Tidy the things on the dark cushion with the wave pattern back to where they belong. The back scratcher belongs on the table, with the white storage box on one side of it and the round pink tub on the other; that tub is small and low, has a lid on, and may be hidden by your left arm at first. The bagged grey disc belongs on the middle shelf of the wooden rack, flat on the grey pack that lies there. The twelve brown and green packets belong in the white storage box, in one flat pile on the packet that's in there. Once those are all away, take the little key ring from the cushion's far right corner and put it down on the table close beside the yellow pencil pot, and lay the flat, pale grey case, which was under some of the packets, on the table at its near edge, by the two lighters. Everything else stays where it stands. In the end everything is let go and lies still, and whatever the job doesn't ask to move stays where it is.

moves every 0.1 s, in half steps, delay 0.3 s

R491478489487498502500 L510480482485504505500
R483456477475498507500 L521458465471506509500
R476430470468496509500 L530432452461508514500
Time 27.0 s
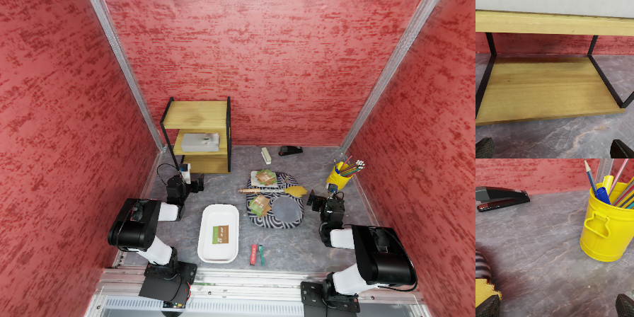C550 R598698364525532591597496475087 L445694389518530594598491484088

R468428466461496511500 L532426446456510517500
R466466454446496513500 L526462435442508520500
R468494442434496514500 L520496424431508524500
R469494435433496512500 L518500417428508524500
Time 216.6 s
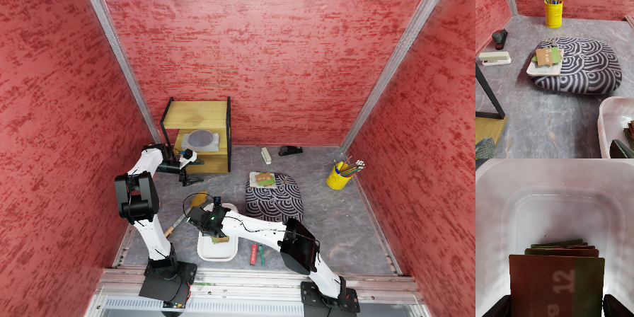C550 R478705327496593536600501506067 L461672376593536509509501400087

R503512500
R497504500
R496502499
R497502497
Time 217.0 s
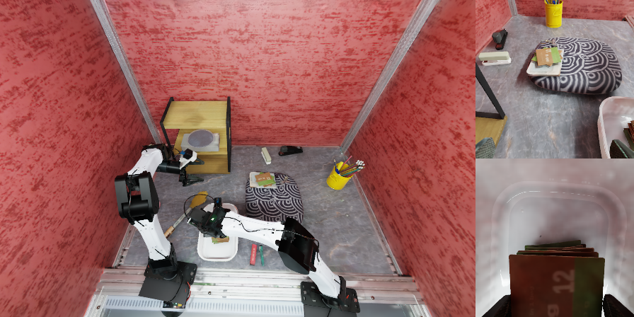C550 R479708327498594535600499507067 L461672376593536509509501400087

hold
hold
hold
hold
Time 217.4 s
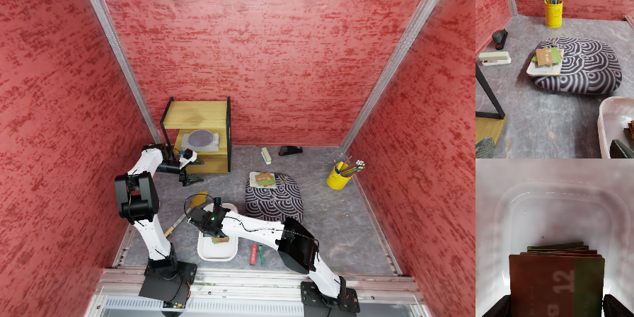C550 R478708327497594535600501508067 L461672376593536509509501400087

R501500499500500497514
R501500499500500497514
R501500499500502497510
R500494500
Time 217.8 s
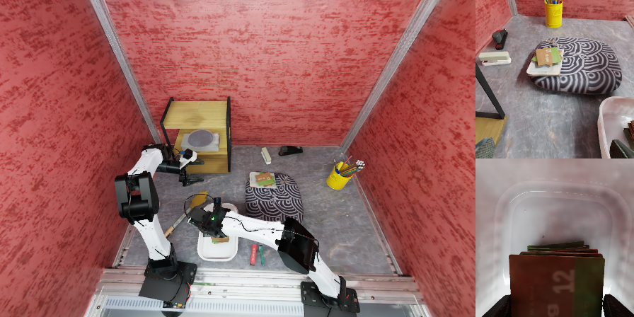C550 R478708327497594535600501508068 L461672376593536509509501400087

R497492500
R496490502
R497464503
R500438503
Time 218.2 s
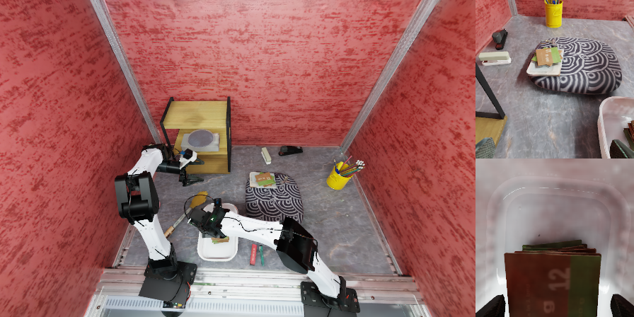C550 R479709327499594534600499508079 L461672376593536509509501400087

R515430516501500501508
R533436526500498500508
R559458542497496497500
R570458557496492499500
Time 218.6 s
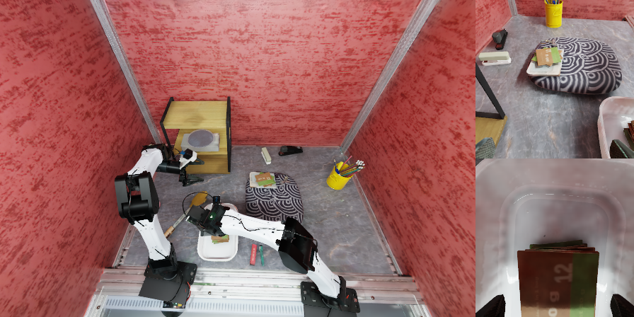C550 R477704328497594534600500508081 L461672376593536509509501400087

R561458552497490503500
R558462549497488503500
R552468547498484506500
R545472543498484506500
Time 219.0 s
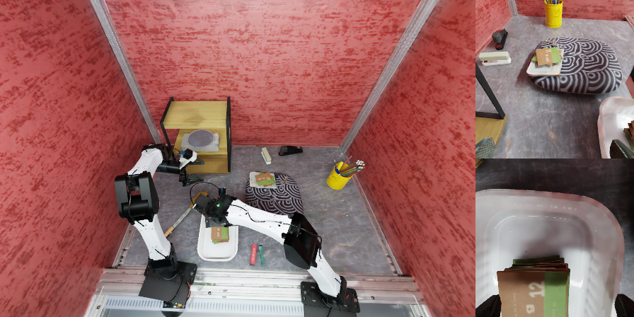C550 R486700335500595532600497507086 L461672376593536509509501400087

R547470547498484506500
R548468554499484507500
R545468548499484507500
R547466550499484507500
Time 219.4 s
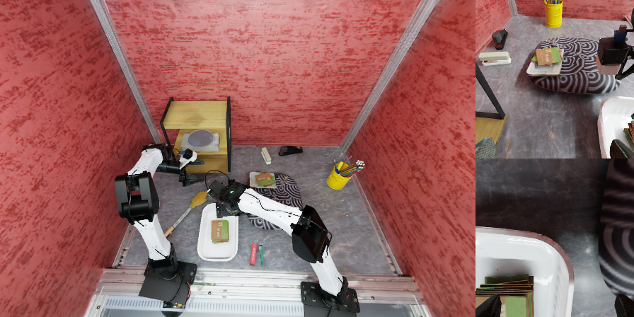C550 R495699344501596529599496510086 L461672376593536509509501400087

R548466551499484507500
R542466546500484508500
R545462551500484508500
R543460554502484507500
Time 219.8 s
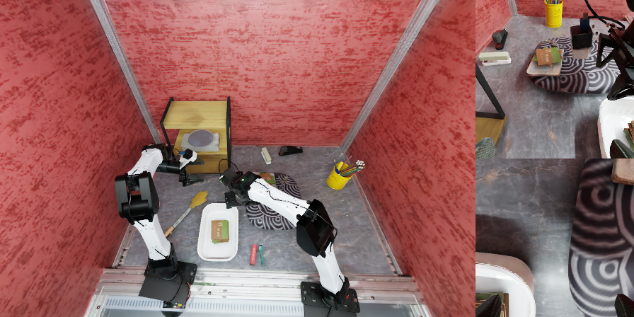C550 R504699353500596527599496513086 L461672376593536509509501400087

R538458550503484508500
R543468551500484506500
R548480551496484504500
R542486549495484503500
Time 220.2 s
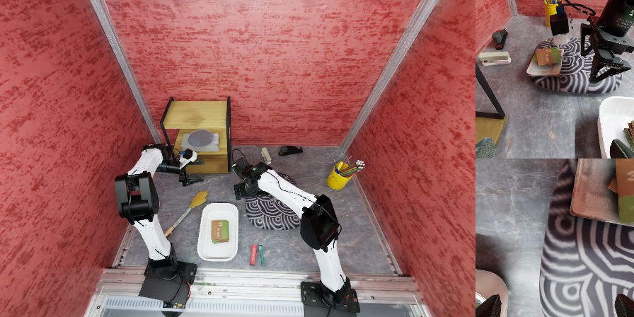C550 R514696362498597525599497516086 L461672376593536509509501400087

R544494547494484500500
R540500539493484499500
R534500533493484502500
R529498528495486503500
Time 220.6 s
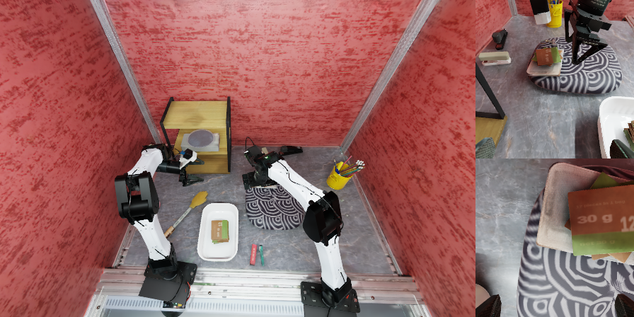C550 R522692372496596526598499519086 L461672376593536509509501400087

R524500521495488503500
R515502516496488502500
R511506512496490502500
R506506511497492503500
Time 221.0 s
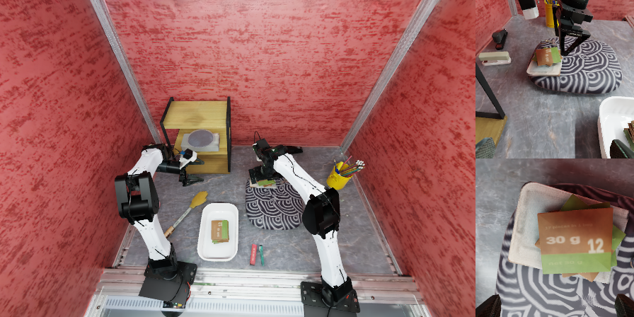C550 R529692379496597524597498523086 L461672376593536509509501400087

R506506511497492503500
R508504512497494503500
R508502515499494504500
R508504512499494504500
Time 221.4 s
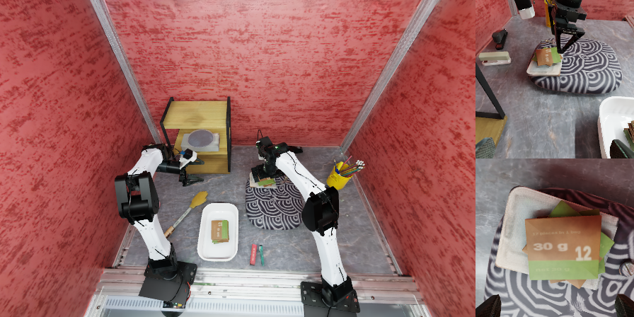C550 R532693381496597522597498525086 L461672376593536509509501400087

R503502508499494504500
R497502503499496504500
R493500502499496504500
R492500500499496504500
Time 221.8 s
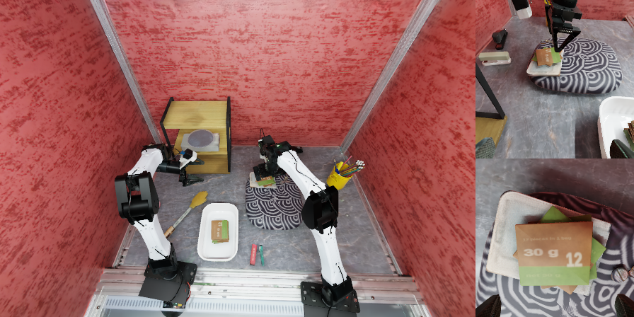C550 R534693383496598522597498526086 L461672376593536509509501400087

R492500500499496504500
R493500502499496504500
R494500500
hold
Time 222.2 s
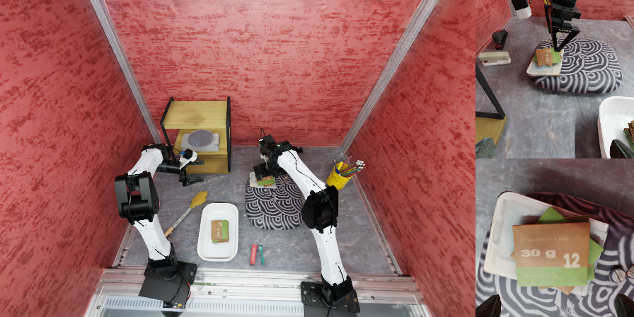C550 R534693383496598522596498526086 L461672376593536509509501400087

hold
hold
hold
hold
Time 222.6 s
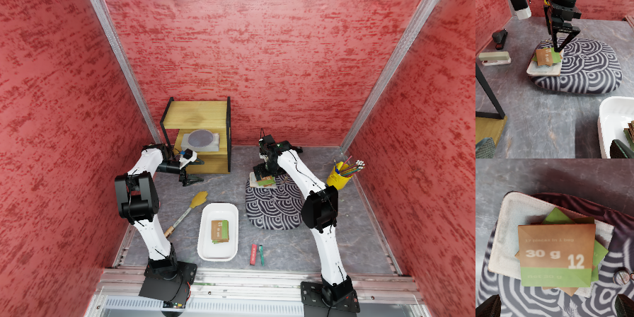C550 R533693383494598521596500528086 L461672376593536509509501400087

R496516513
R491528522501502501500
R489536528
R490532523
R490522520
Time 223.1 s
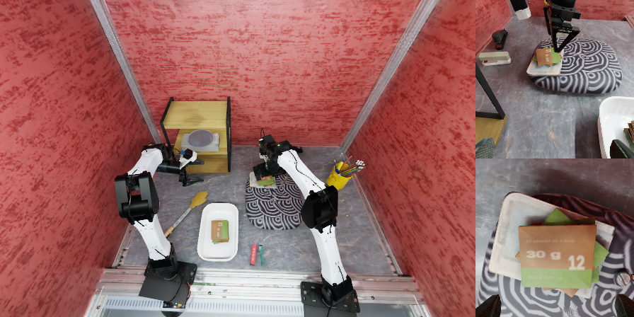C550 R533694384494598521596500528086 L461672376593536509509501400087

R493514517504502504500
R493510517504502504500
R494512513504502504500
R495518512
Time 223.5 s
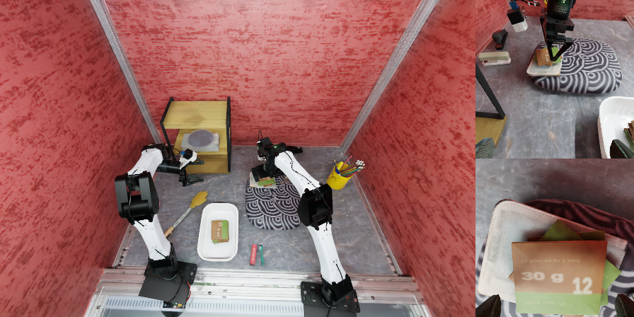C550 R532700386494598519596500528086 L461672376593536509509501400087

R496520510
R498524506
R499526504
R500522503
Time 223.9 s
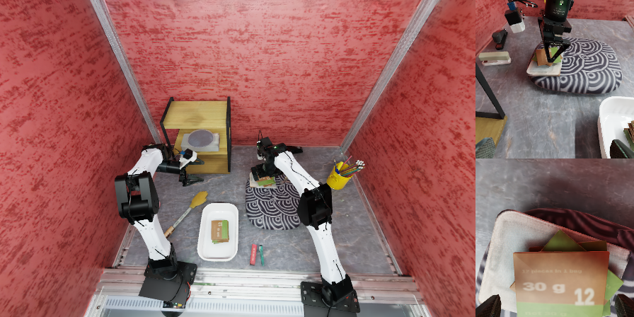C550 R531701388493597521596501528086 L461672376593536509509501400087

R500516503
R500514500
R500512500
R501512499
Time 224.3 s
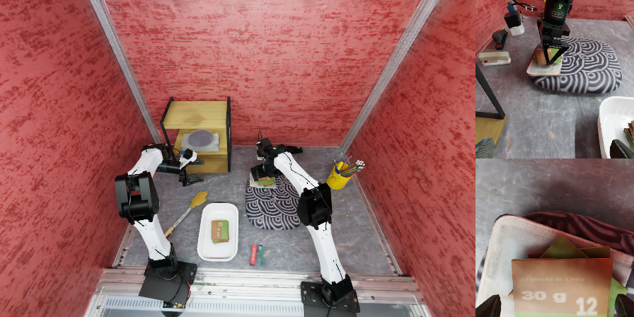C550 R531702389492597522596501528086 L461672376593536509509501400087

R501512499
R501512499
R500508500
hold
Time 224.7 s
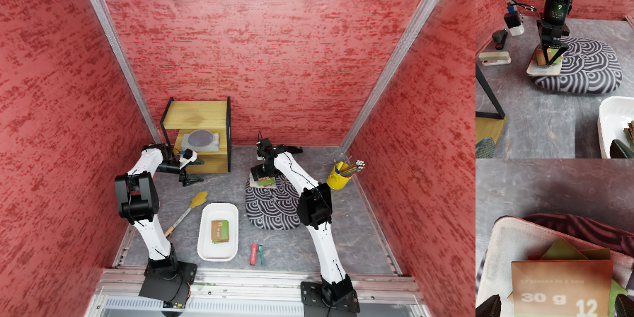C550 R531703389492597522596501528086 L461672376593536509509501400087

hold
hold
hold
hold
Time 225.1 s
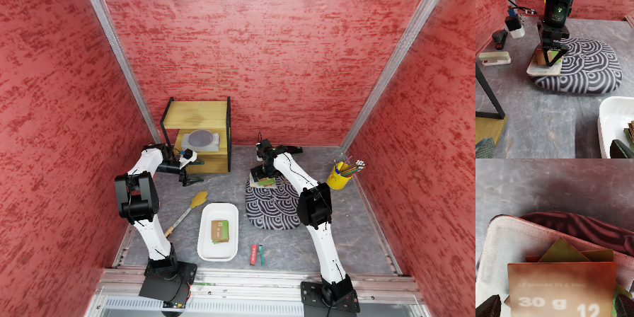C550 R531704389493597521596501528086 L461672376593536509509501400087

R500498500500502500481
R500498500500500500481
R500498500500500500489
R500498500500500500492
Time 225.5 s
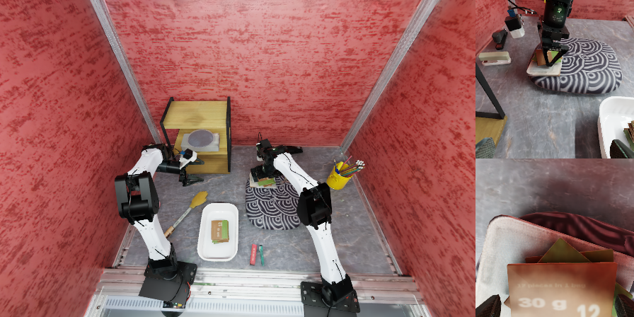C550 R531704389493597521596501527082 L461672376593536509509501400087

R500498500500500500492
R500498500500500500492
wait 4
R500478500
R500460500
R501442499
R502438491500500500490
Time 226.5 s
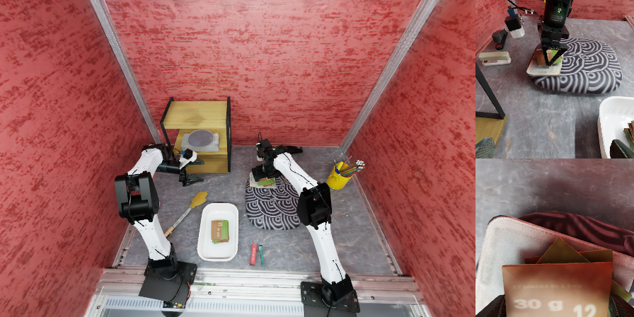C550 R531704389493597521596501527076 L461672376593536509509501400087

R491452468500492500490
R479470449499482499490
R461484430499470499490
R438466428507458504490
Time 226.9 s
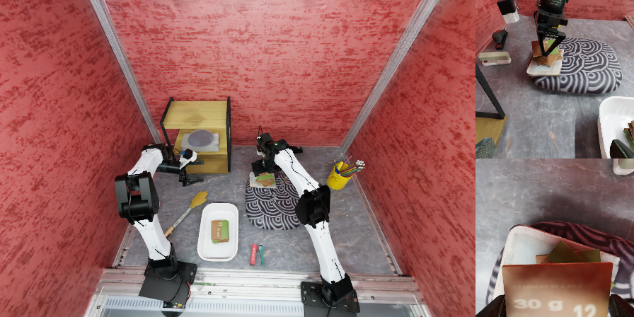C550 R530695391491596525596502527076 L461672376593536509509501400087

R442450454515462508490
R440450460516460509490
R441460458516458509490
R458472463512466505490
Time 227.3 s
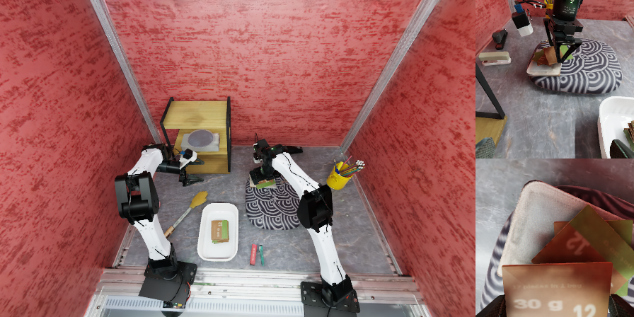C550 R527699380492598516593501538076 L461672376593536509509501400087

R452472452512462505490
R440468447513456506490
R452466455510464506490
R446464452512460508490
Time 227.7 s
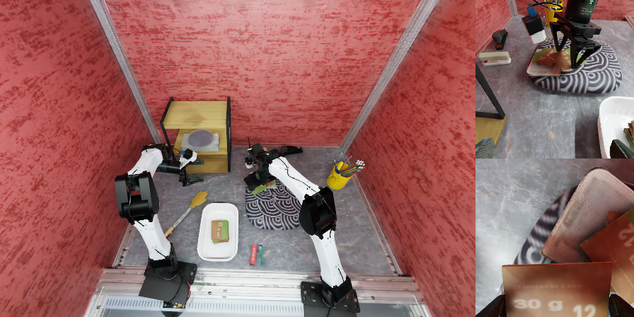C550 R520698374488598517585502552076 L461672376593536509509501400087

R445468448512458508490
R458470454510464506490
R449468446509460508490
R441468442509456508490
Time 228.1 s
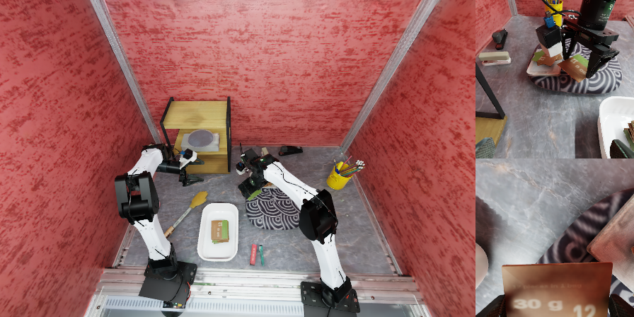C550 R512698366484598515575502566076 L461672376593536509509501400087

R458470451507464507490
R451472443507460507490
R450472439507458507490
R460472451507466507490
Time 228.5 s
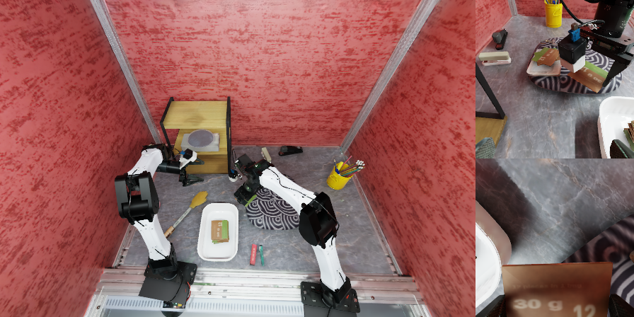C550 R505699359481597513562502578076 L461672376593536509509501400087

R453472442506462508490
R448472438506458508490
R460472448506464508490
R454472440506460508490
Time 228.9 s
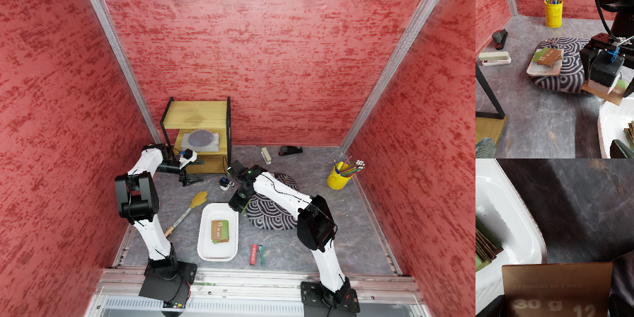C550 R499699351479597509548502588076 L461672376593536509509501400087

R451474435506456508490
R463474448506466508490
R454476440505460507490
R451478435505458507490
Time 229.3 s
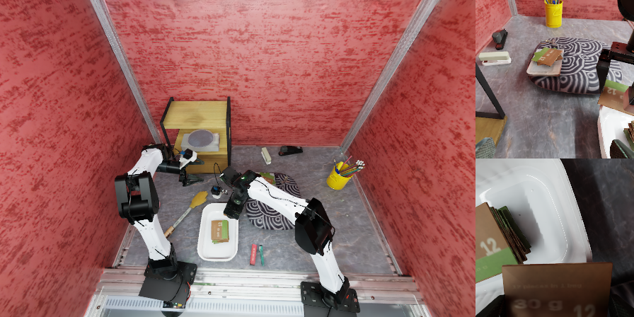C550 R492700344477597506533502595076 L461672376593536509509501400087

R462478450505466507490
R456482442503462505490
R457484446502462507490
R463488454502468504490
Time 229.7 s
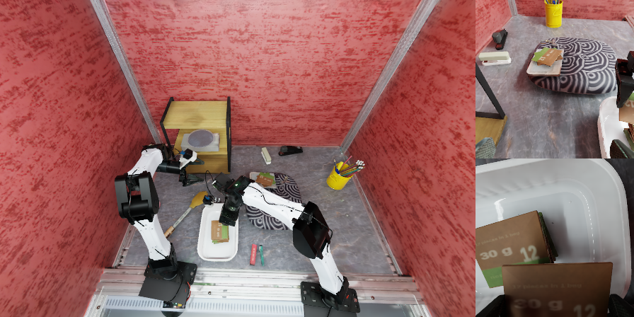C550 R485699336476597503516501599076 L461672376593536509509501400087

R471506461500474503490
R480524469499480501490
R489532479499486501490
R493536483499488501490
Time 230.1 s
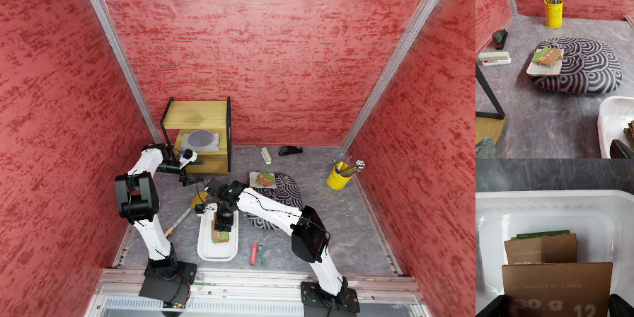C550 R479698329473596501501499600076 L461672376593536509509501400087

R496534486497492500490
R494524486499492501490
R492520488499492501490
R495520488499492501490
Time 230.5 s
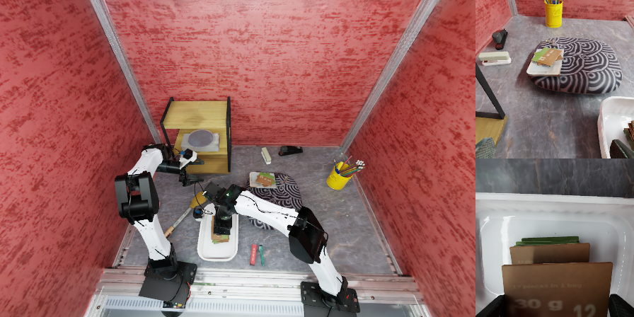C550 R478701328473596500497499600076 L461672376593536509509501400087

R496524486499492501490
R498528485497494500490
R498526485497494500490
R496516486499494501490
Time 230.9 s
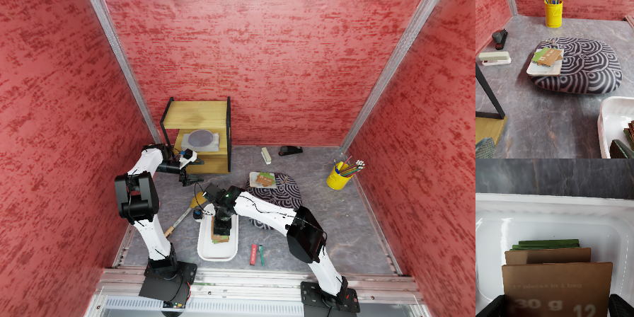C550 R478703328473596500496499600076 L461672376593536509509501400087

R496512486499494501490
R496508486499494501490
R498506485499494501490
R498506485497494500490
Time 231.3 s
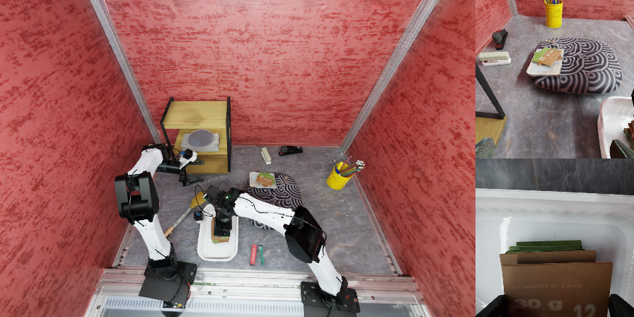C550 R478706328473596500496499600076 L461672376593536509509501400087

R499506483497494500490
R499504486497494500490
R499502489
R498498496
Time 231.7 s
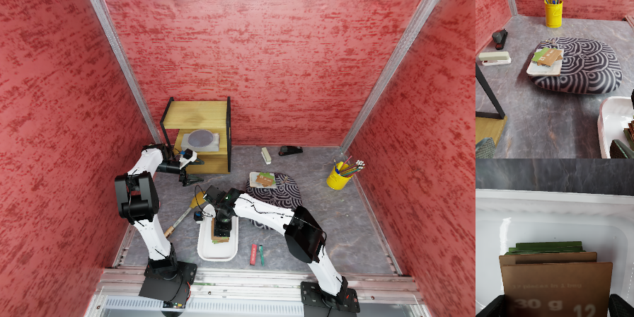C550 R478707328473596500495499600076 L461672376593536509509501400087

hold
hold
hold
hold
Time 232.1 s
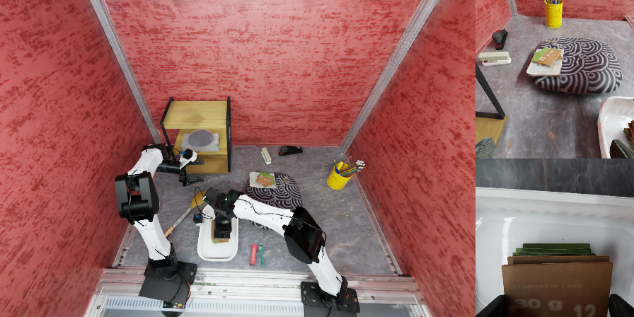C550 R477707326473596498493500600076 L461672376593536509509501400087

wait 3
R500498500501500501514
R500498500501500501512
R500498500501500501509
hold
hold
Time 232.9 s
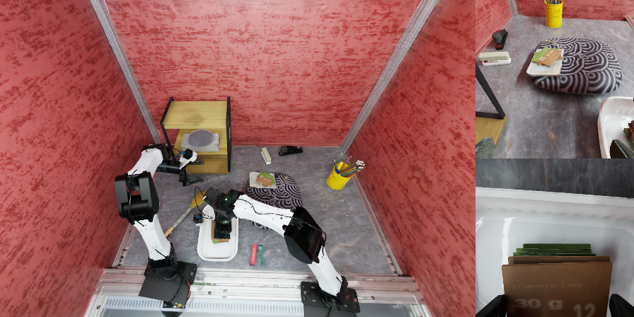C550 R477707326473596498493500600082 L461672376593536509509501400087

hold
R501470501
R503440503
R517428517501504501500
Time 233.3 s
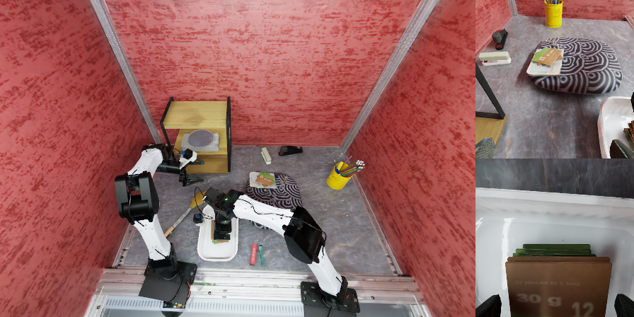C550 R477708326473596498493500600086 L461672376593536509509501400087

R530424532502508504500
R555446546501512501500
R570460563500516500500
R563472559500516500500
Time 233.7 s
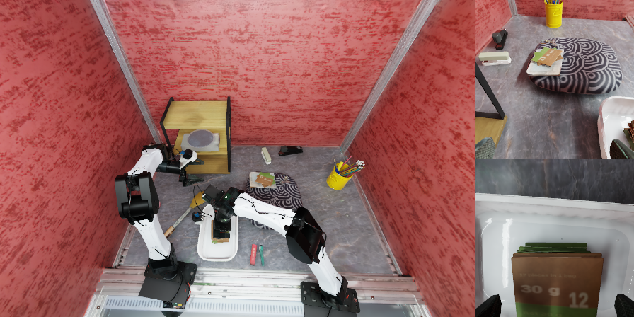C550 R477703326473596498493500600086 L461672376593536509509501400087

R564482554499514501500
R564488549499514501500
R558486543499512501500
R557480551500512503500
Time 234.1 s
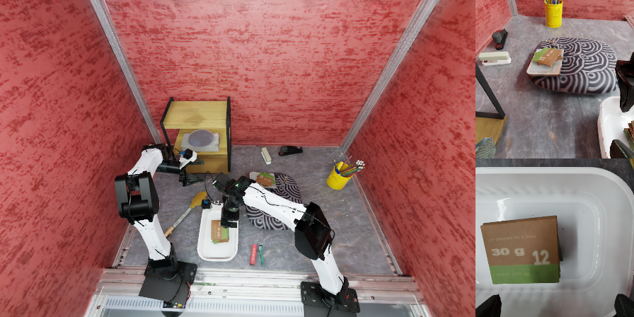C550 R486698336472596501502499600086 L461672376593536509509501400087

R560478556502512504500
R555480549502512504500
R560480550502512504500
R561480552500512503500
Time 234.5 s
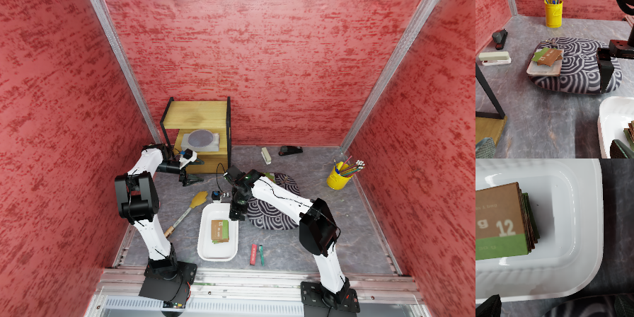C550 R495698344472596503509500600086 L461672376593536509509501400087

R555482546500510503500
R560480550500512503500
R558478555502514504500
R548478551502512504500
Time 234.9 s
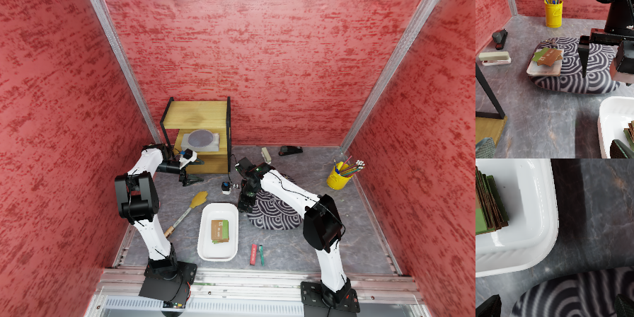C550 R504697353472596505517500599086 L461672376593536509509501400087

R553482555502512504500
R556486558500512503500
R551496551497512503500
R557504553494512500500
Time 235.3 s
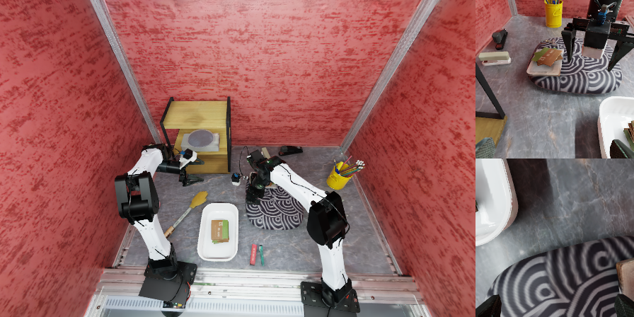C550 R513695361471595509524499597086 L461672376593536509509501400087

R560512553493512499500
R554510548493512499500
R555510546493512499500
R551508542494510500500
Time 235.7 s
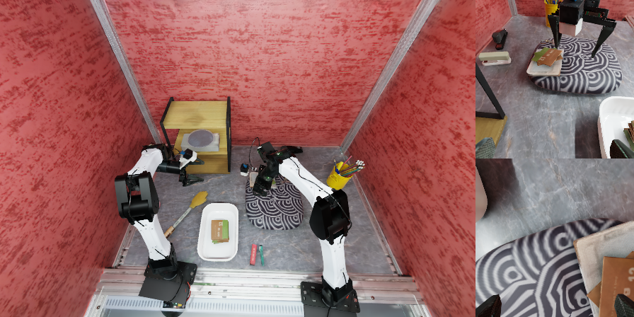C550 R522692370470595513531497595086 L461672376593536509509501400087

R545508540494510500500
R540510530493508502500
R533516524492508500500
R527518518492506500500
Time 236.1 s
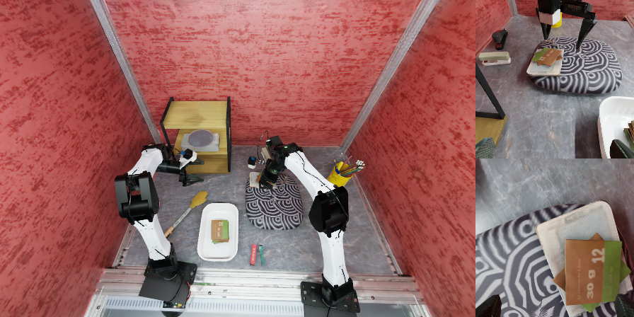C550 R530691379471594515538497593086 L461672376593536509509501400087

R524520516492504500500
R521520513494504500500
R521520513494504500500
R518518513494504500500
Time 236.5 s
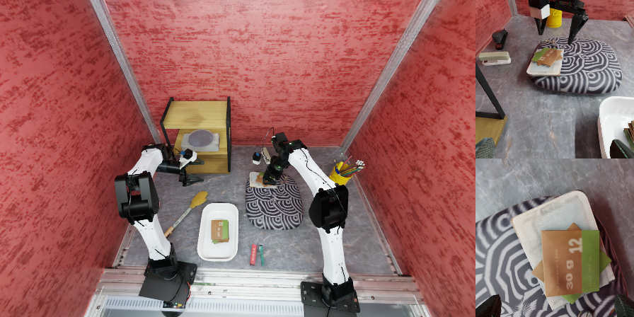C550 R534691383471594516541497591086 L461672376593536509509501400087

R518520516494504500500
R518520516494504500500
R513518509494504500500
R512514505
